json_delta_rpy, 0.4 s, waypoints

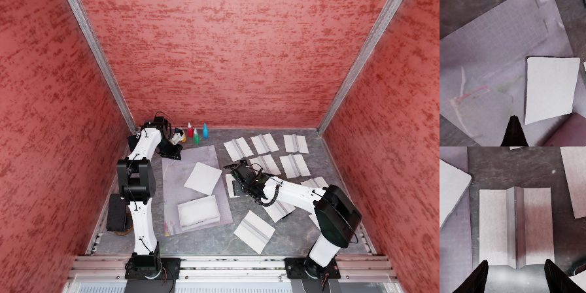R 316 -57 69, 49 7 -87, 15 -99 0, 59. L 453 250 101, 11 -36 -93, -35 -89 30, 0. Camera -118 62 891, 63 -1 -77, 0 -100 1

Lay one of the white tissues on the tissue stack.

{"right": {"position": {"x": -0.6, "y": -0.4, "z": -0.7}, "rotation": {"roll": -0.4, "pitch": 0.6, "yaw": -0.2}, "grip": 0.61}, "left": {"position": {"x": -24.6, "y": -8.3, "z": -15.7}, "rotation": {"roll": -1.7, "pitch": 4.2, "yaw": -1.4}}}
